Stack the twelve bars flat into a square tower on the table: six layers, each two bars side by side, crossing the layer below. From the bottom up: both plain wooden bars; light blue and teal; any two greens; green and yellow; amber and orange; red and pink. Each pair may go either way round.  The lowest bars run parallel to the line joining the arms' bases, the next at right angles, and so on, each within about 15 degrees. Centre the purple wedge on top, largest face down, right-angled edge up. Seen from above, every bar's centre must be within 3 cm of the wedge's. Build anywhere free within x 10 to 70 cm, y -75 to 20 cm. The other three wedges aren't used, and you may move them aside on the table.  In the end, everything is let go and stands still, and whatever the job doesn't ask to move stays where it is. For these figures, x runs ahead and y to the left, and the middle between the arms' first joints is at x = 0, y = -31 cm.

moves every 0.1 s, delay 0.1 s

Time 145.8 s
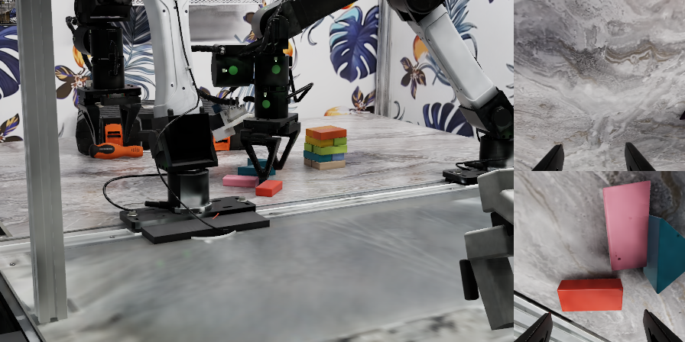C513 R506580589501600498536501593076 L432570611502600499588499547052

R500505493
R501505493
R501505493
R501504494
R501502496
R500500498
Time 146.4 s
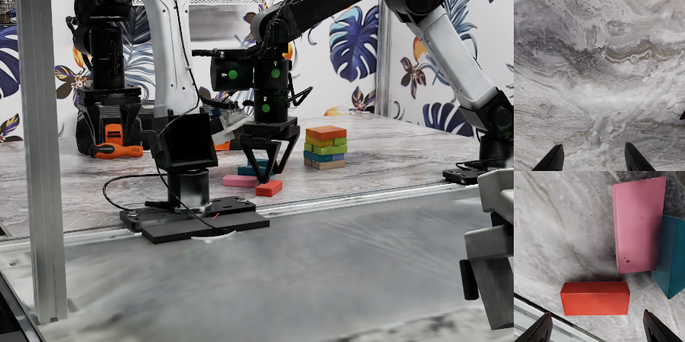C513 R506582588502600499535501594076 L432570611502600499588499547052

hold
hold
R499504499499499501500
R499508498
R500514499
R501517499
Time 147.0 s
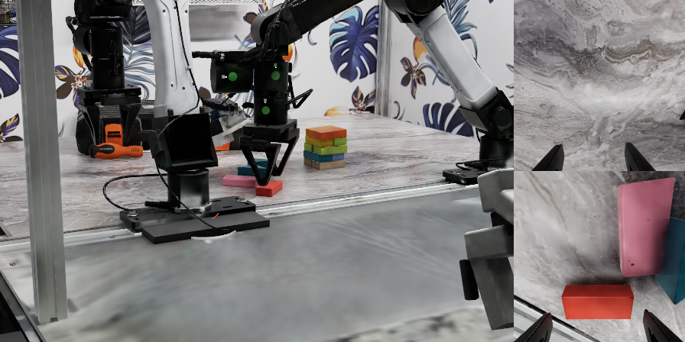C513 R506583588501600498534501594076 L432570611502600499588499547052

R501514499
R500509499
R499503499
hold
hold
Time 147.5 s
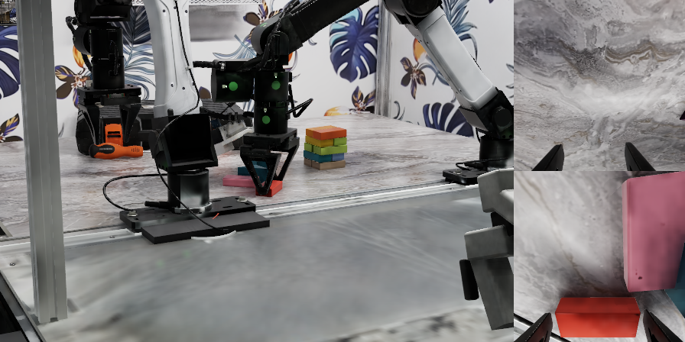C513 R506586588501600498534502594076 L432570611502600499588499547052

hold
hold
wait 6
R501501500501500500474
R501500500501500500474
R500500500501500500486
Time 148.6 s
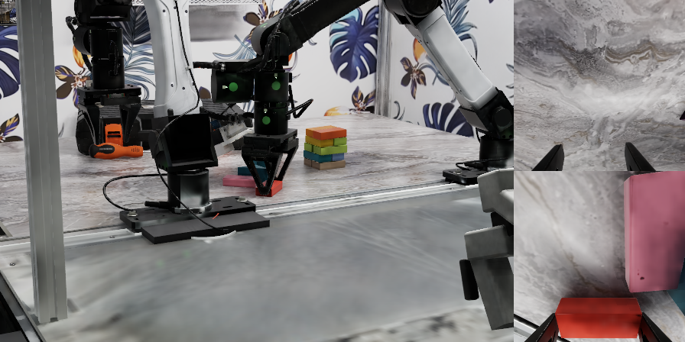C513 R506587587501600498534502594059 L432570611502600499588499547052

R500500500501500500493
R500500500501500500493
R500500501501500500493
R502482501
R503464502
R505451510500496500490
R504441517500491502490
